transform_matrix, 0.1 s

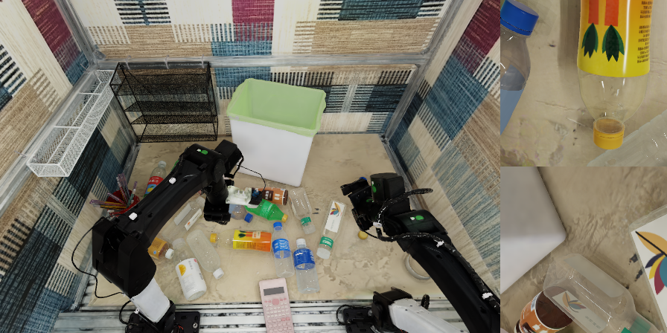R 288 -243 194, 69 15 -70, -60 -43 -68, 87. L 265 130 190, 4 -10 -99, -100 8 -5, 73. Camera -119 49 868, 63 0 -78, -2 -100 -2
right matrix: 0.403 -0.596 0.694 0.288 -0.890 -0.432 0.147 -0.243 0.212 -0.677 -0.705 0.194; gripper: 0.087
left matrix: -0.082 -0.996 0.038 0.265 -0.992 0.078 -0.099 0.130 0.096 -0.046 -0.994 0.190; gripper: 0.073

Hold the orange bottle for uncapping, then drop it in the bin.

right matrix: 0.403 -0.597 0.694 0.288 -0.890 -0.432 0.145 -0.243 0.213 -0.677 -0.705 0.194; gripper: 0.088
left matrix: -0.102 -0.995 -0.023 0.248 -0.991 0.103 -0.080 0.137 0.082 0.014 -0.997 0.186; gripper: 0.072
